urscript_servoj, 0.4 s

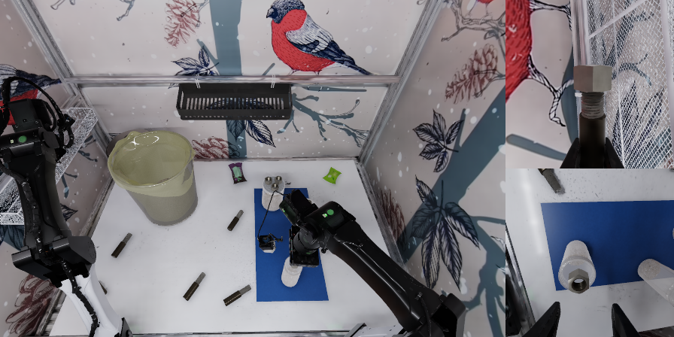R joints 35 81 78 -78 1 -54, 222 -157 195, 15 10 -98, 99 -5 14, 49. L joints 23 121 151 -70 -29 54, 432 576 387, 41 72 -56, -8 -58 -81, 21. Camera -83 -33 894, 67 0 -75, 0 -100 0
servoj([0.6039, 1.4091, 1.3578, -1.3549, 0.0123, -0.9430]) # right
rq_move(122) # right
servoj([0.4067, 2.1049, 2.6280, -1.2292, -0.5064, 0.9475]) # left
rq_move(198) # left

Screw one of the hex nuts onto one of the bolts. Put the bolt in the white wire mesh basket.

rq_move(119) # right
servoj([0.4058, 2.1114, 2.6407, -1.2405, -0.5071, 0.9469]) # left
rq_move(143) # left
